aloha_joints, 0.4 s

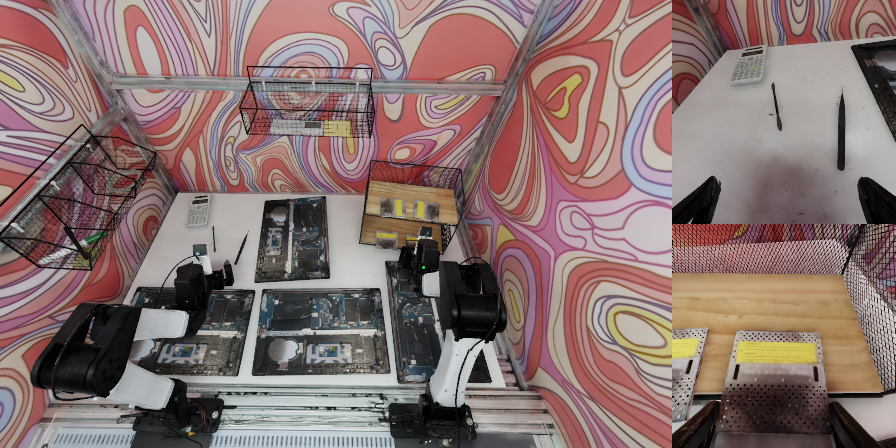R joints -3 113 47 32 5 4, 477 -340 25, 83 -13 -55, -16 -99 0, 77. L joints -5 89 20 45 -15 2, 379 320 79, 90 20 -39, 17 -98 -13, 94. Camera -85 -71 846, 64 1 -77, 2 -100 1
[-0.080, 1.546, 0.357, 0.785, -0.270, 0.038, 1.00, -0.045, 1.980, 0.824, 0.562, 0.083, 0.073, 0.82]

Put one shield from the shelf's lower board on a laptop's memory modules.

[-0.080, 1.546, 0.357, 0.785, -0.270, 0.038, 1.00, -0.013, 1.781, 0.704, 0.480, 0.109, 0.089, 0.73]
